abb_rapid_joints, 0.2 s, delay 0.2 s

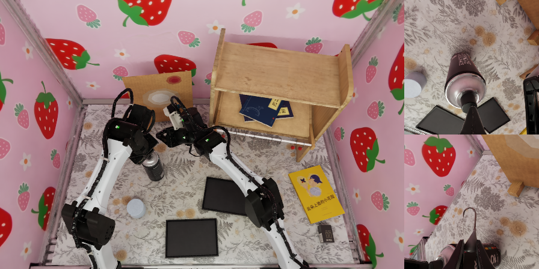R joints 37 138 127 -22 -31 27, 470 151 200, 27 84 -47, 56 -53 -64, 17. L joints -17 112 115 -81 0 -63, 393 191 215, 19 -6 -98, 71 -68 18, 0. Camera 0 0 1085, 47 0 -88, -1 -100 0
T_ROB_R: MoveAbsJ [37.0,137.6,126.8,-22.4,-31.0,27.0], vmax, fine, tool0;
T_ROB_R: g_MoveTo 17.0;
T_ROB_L: MoveAbsJ [-16.7,112.5,115.4,-81.2,-0.4,-62.9], vmax, fine, tool0;
T_ROB_L: g_MoveTo 0.0;

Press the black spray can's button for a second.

T_ROB_R: MoveAbsJ [36.7,121.1,107.0,-12.6,-16.2,13.0], vmax, fine, tool0;
T_ROB_R: g_MoveTo 0.0;
T_ROB_L: MoveAbsJ [-16.7,112.6,116.1,-81.4,-0.7,-62.8], vmax, fine, tool0;
